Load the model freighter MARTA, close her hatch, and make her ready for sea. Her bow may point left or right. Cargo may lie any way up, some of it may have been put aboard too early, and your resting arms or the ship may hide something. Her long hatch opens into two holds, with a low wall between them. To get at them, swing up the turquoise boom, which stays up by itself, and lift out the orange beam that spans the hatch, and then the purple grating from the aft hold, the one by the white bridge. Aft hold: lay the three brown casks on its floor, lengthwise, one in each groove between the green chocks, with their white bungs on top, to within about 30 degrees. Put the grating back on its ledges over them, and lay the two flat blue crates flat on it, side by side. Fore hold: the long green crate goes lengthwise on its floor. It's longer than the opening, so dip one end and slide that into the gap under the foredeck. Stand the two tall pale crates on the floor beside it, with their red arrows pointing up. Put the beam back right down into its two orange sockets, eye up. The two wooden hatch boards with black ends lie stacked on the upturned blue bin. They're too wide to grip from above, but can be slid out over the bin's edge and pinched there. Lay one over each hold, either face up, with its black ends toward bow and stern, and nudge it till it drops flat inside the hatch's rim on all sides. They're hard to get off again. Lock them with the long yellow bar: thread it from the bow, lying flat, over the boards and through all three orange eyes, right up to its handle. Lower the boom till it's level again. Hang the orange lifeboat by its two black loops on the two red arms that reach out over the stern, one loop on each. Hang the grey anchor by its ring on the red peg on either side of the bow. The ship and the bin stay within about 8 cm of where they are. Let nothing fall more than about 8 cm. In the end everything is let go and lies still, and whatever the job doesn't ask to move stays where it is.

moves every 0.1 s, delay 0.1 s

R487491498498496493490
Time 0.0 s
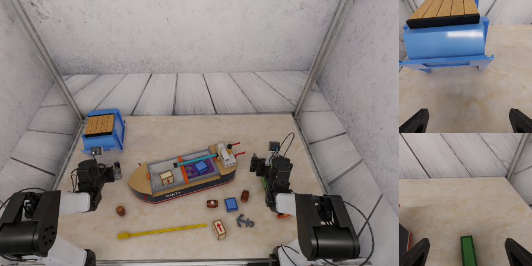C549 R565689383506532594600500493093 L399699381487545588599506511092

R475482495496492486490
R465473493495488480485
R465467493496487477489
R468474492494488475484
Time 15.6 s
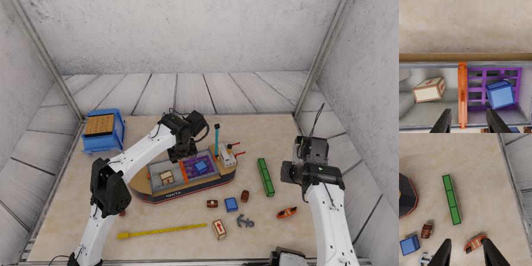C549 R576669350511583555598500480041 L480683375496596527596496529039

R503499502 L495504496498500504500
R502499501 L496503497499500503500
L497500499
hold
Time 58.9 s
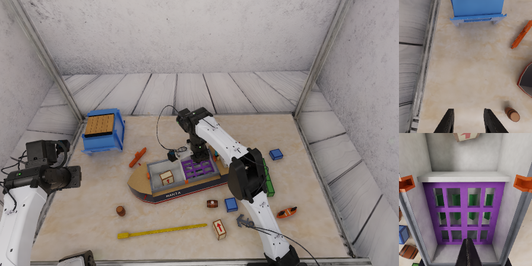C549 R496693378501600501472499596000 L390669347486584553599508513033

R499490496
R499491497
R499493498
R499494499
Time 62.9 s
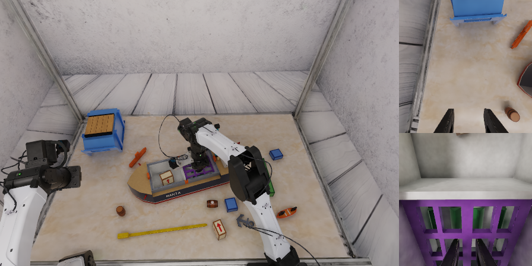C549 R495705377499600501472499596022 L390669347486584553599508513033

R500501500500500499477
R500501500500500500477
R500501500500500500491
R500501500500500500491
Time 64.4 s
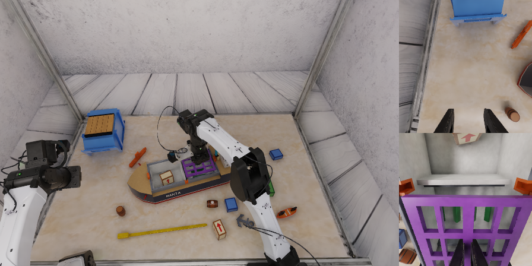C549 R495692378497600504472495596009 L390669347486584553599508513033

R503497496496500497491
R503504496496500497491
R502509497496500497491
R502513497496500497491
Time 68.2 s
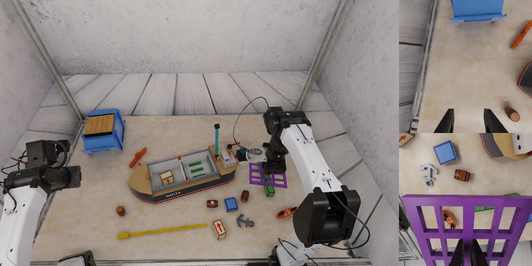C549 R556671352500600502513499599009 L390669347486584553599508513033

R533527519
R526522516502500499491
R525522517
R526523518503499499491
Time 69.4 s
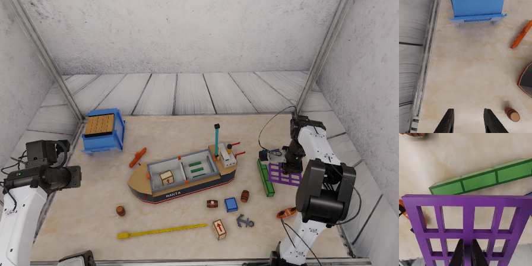C549 R581693365500600501520499598009 L390669347486584553599508513033

R531529517
R525523514
R524522514502500498491
R523519514503500498491
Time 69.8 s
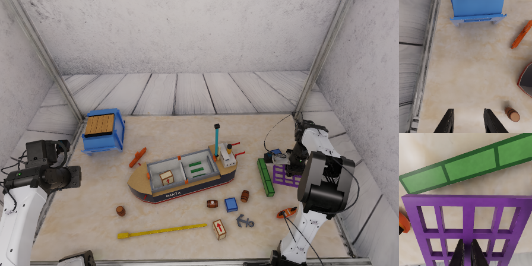C549 R588702368499600499522502597009 L390669347486584553599508513033

R524519513503501498491
R520518510502501498491
R515514509503500498491
R510511507503499498491
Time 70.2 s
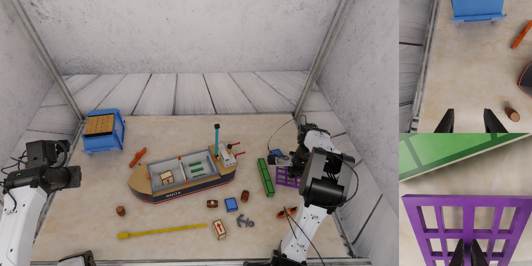C549 R592708370499600499524502597009 L390669347486584553599508513033

R508511505503499498491
R506513502
R504515499
R504513498
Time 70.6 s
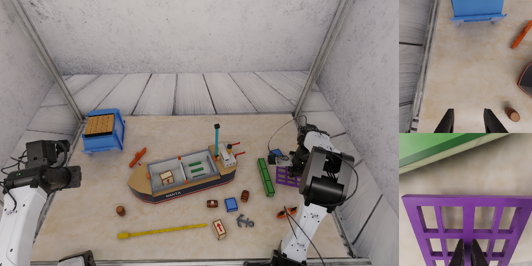C549 R593710372500600501524499597009 L390669347486584553599508513033

R504512497
R504512497499500500491
R503513496
R503512496
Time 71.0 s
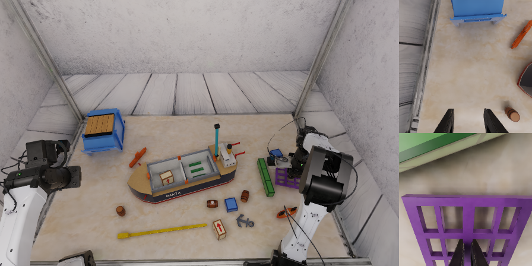C549 R593713372500600501524499597009 L390669347486584553599508513033

R503511496
R503510496
R503509497
R503508496
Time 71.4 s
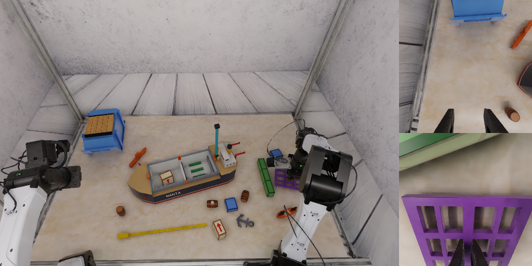C549 R593715371500600501524499597009 L390669347486584553599508513033

R503506496
R503506496
R503505496
R503505496
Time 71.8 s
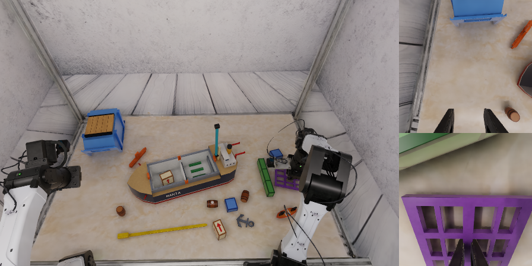C549 R593715371500600501524499597009 L390669347486584553599508513033

R503504496
R502503498
hold
hold
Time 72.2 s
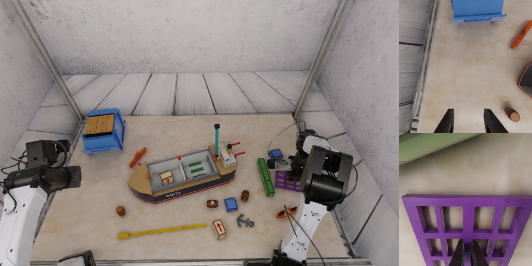C549 R594716371500600500524500597009 L390669347486584553599508513033

hold
R500501500500499499514
R500501500500500499513
R500501500500500499511
R501501502
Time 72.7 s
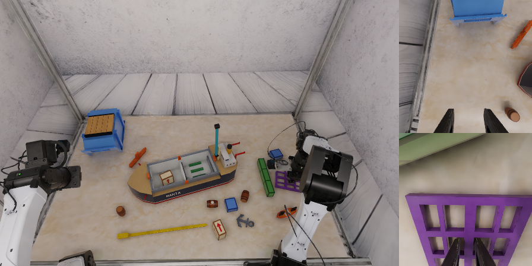C549 R594716370500600500524500597020 L390669347486584553599508513033

R501501502
hold
R500495501
R500490501500500500500
R499480501
R499470501
R489460497503501505500
R479453493505502509500
R466452486507503514511
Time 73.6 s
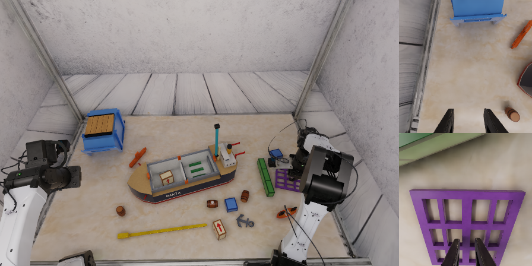C549 R593711370498600501524499597020 L390669347486584553599508513033

R457455483508504518511
R456465481507504519506
R453474481506505522507
R450478481507505524507
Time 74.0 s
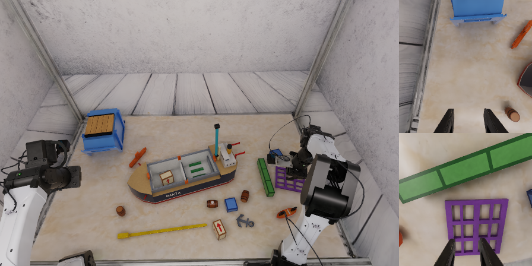C549 R584702366485598510527495596034 L390669347486584553599508513033

R455480484507505521500
R454480487509504522508
R452481490510504523508
R457484492509504521500
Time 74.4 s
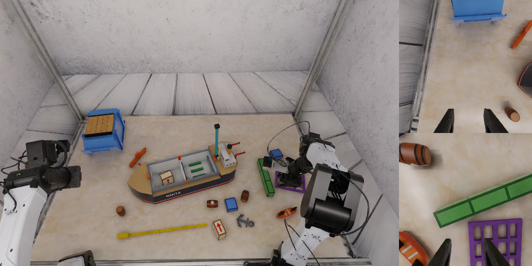C549 R572701359468593515532496595044 L390669347486584553599508513033

R455486492509503521507
R455488492509503522507
R459489493508503520500
R463490494507502518500
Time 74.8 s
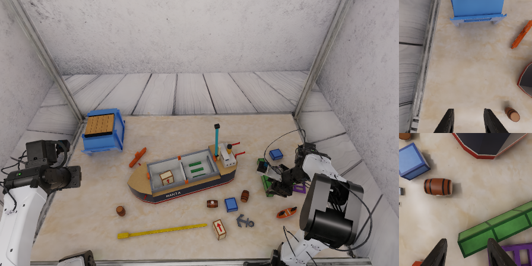C549 R561702353452586519535498594051 L390669347486584553599508513033

R469490497507502516500
R471492495506502515500
R475491496505501513500
R478489498505501512500
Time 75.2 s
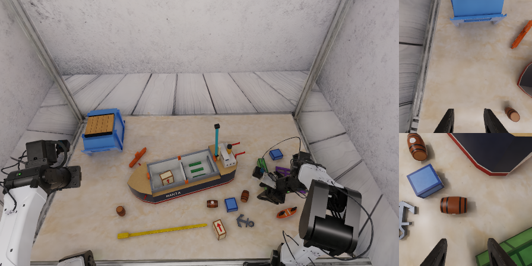C549 R554705349444580522536500593051 L390669347486584553599508513033

R482488500504501510500
R483488500504501509500
R486487501503501508500
R487487500503500508500
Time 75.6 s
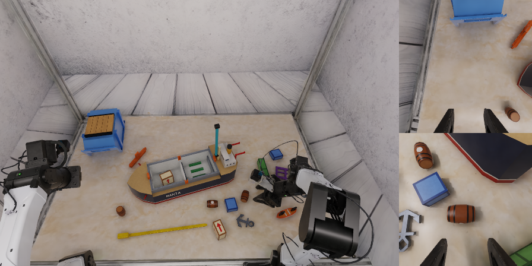C549 R551706348440576523537500593051 L390669347486584553599508513033

R487488500503500508500
R486489498502500508500
R486489498502500508500
R488487500502500507500
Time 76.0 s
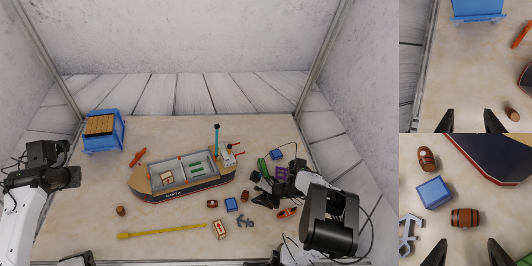C549 R549706347437574523536501593051 L390669347486584553599508513033

R490486501503501506500
R492486502503501505500
R492486501502500505500
R492486502502500505500
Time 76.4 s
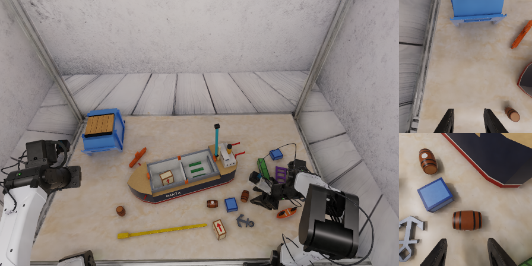C549 R549706347437574525537501593051 L390669347486584553599508513033

R492486502501500505500
R494488501501500504500
R496491501
R498494501
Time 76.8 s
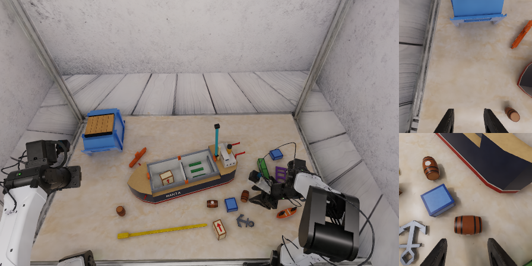C549 R547704347434571525537501593051 L390669347486584553599508513033

R500496502
R501498502
hold
hold
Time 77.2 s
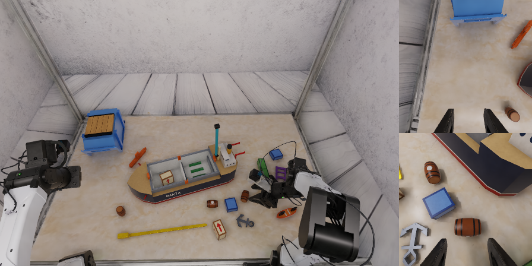C549 R547703348434570525537501593051 L390669347486584553599508513033

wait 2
R498507505502500499505
R495514509503500499505
R492520509
R492525505
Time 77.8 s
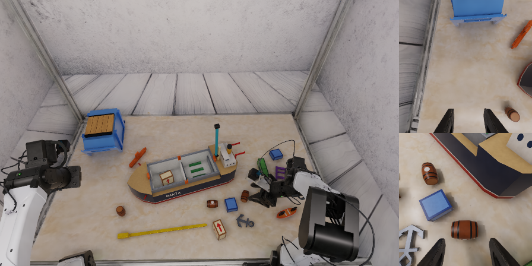C549 R545704350434570527536498593055 L390669347486584553599508513033

R494522502
R496519502499501500500
R496517502
R496517500
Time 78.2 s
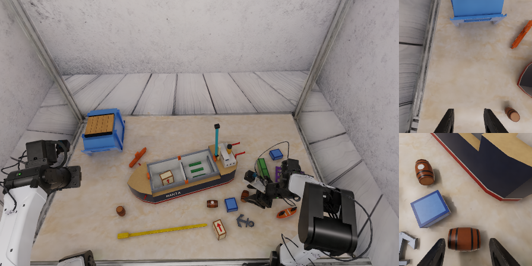C549 R543708351433570527536499593055 L390669347486584553599508513033

R496517498
R497515497
R497516497
R497516498
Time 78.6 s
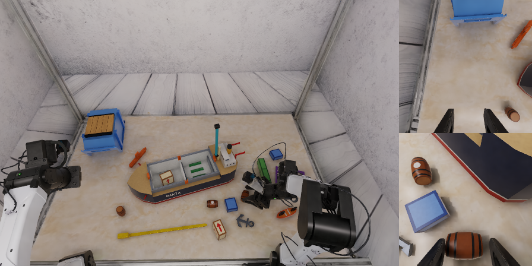C549 R542711351433569527536499593055 L390669347486584553599508513033

R498514498
R499512498
R500510497
R500509496
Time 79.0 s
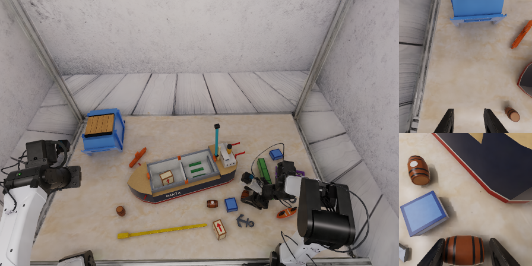C549 R541712352433569527536498593055 L390669347486584553599508513033

R500510495497500499500
R500509495497500499500
R500508495
R501505497
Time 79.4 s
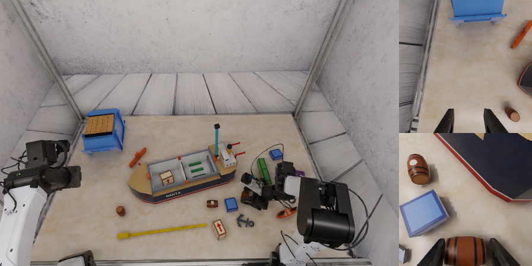C549 R541713350433569526536500593055 L390669347486584553599508513033

R502503499
R502502500
hold
hold
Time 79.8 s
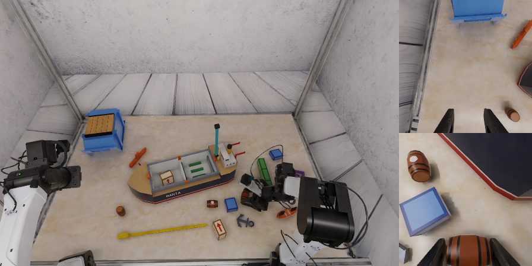C549 R541714350433570525536501593055 L390669347486584553599508513033

hold
hold
R500500500500500500476
R500500500500500500476
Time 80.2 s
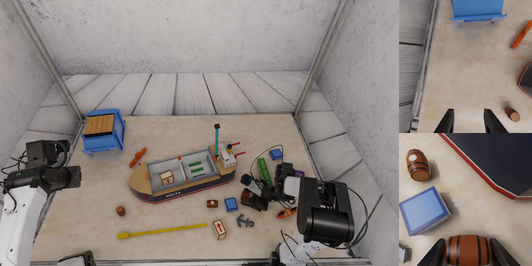C549 R541714350434570525536501593045 L390669347486584553599508513033

R500500501500500500487
R500500500500500500491
R500500501500500500491
R500500500500500500491
R500495500
R500490499
R500482500
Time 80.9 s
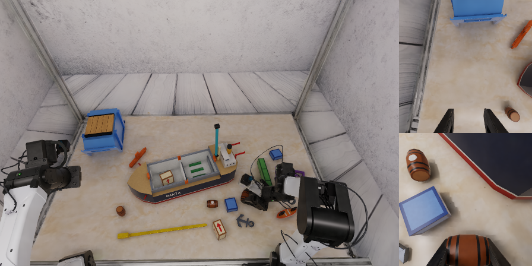C549 R541714350434571525536501593041 L390669347486584553599508513033

R500473500
R500473503
R500478503
R499487500
